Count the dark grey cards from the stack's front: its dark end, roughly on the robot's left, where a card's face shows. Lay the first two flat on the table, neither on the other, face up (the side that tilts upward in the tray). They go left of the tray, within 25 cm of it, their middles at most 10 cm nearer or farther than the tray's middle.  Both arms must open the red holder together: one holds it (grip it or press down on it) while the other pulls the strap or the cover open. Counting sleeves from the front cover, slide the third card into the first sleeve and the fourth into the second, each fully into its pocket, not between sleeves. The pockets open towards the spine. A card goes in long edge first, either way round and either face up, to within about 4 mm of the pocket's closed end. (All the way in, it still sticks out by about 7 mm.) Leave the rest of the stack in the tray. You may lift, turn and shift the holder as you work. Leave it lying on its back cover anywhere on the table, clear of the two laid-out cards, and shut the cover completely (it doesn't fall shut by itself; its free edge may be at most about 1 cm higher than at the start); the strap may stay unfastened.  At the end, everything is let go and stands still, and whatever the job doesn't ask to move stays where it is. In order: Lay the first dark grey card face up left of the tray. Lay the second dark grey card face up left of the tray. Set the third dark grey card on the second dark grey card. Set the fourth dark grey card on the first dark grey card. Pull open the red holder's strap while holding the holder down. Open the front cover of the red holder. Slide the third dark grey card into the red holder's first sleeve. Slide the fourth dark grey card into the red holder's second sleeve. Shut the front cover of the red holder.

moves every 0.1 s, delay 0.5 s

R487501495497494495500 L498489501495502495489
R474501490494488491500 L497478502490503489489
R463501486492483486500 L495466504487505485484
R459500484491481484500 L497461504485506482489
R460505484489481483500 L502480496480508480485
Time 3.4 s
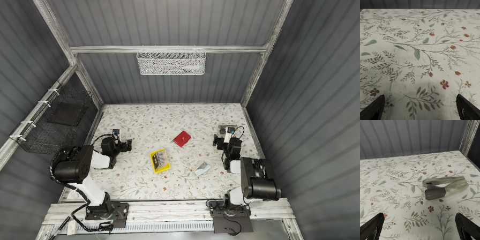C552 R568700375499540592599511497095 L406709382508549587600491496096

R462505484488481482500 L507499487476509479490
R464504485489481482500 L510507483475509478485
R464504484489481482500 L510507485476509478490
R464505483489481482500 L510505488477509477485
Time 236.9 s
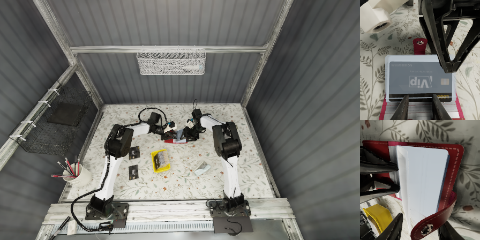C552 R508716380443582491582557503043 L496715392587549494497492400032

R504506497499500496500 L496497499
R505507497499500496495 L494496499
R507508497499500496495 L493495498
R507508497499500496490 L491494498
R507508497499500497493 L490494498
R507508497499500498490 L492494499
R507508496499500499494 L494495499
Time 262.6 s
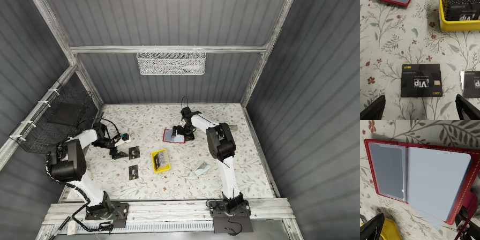C552 R500714380458591495591542501095 L424704362564576511524494403095

R505509495498502487500 L500506495496500499500
R506508496497502490500 L500504496497500499500
R507507496497502493500 L500501498
R507506495497501495500 L500500498
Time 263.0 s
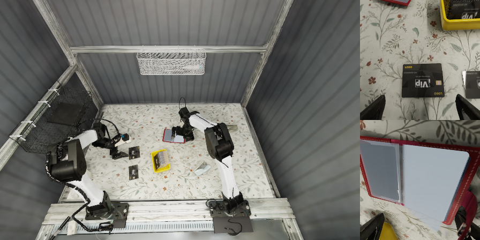C552 R500715380466594495594534500095 L424705362564576512524495403095

R507506495498501496500
R506505496498501497500
R504505497498501497500
R503504496
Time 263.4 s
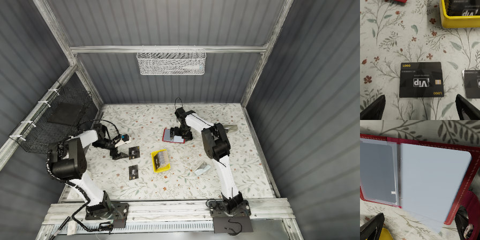C552 R499716380473596495596527500095 L423707362565576511524493403095

R502503497
hold
hold
hold
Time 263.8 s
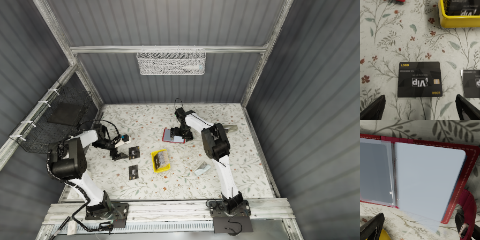C552 R500717380476597495597524500095 L423707361565576510524492403095

hold
R500496501500502502500 L500507501
R500491502500505503500 L499515501501500501500
R500491502500505503500 L499514501
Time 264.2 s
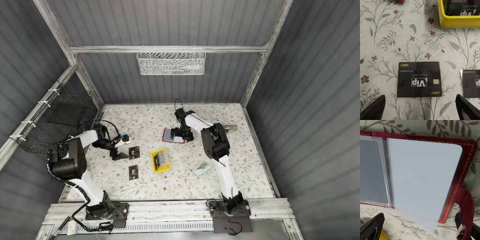C552 R501717379478597493597522499095 L423707361565575509524492403095

R499488502500506504500 L499515500
R497485502501506505500 L499514501
R497485502501505505500 L499512501
R495484501502504506500 L499513500
R493483501502502506500 L499512501
R493483501503501507500 L499511500
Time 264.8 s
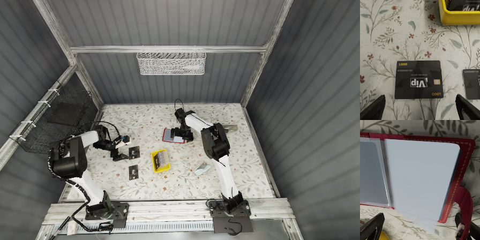C552 R501717379477597493597522495095 L423710361565575509524491403095

R491483502503501507500 L499508500
R490482502503501508500 L499505500
R487482502503500509500 L499503500
R487481502503500510500 L499503500
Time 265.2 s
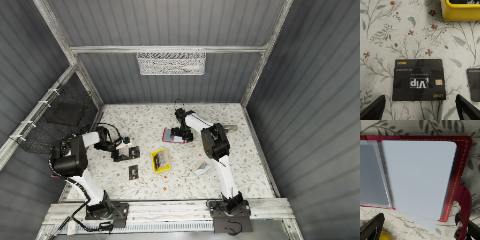C552 R501717379477597493597523491095 L423713361565575509524491403095

R489482502504500509500 L499503500
R490482502504500507500 L499502499
R492483502504500506500
R492483502503499506500
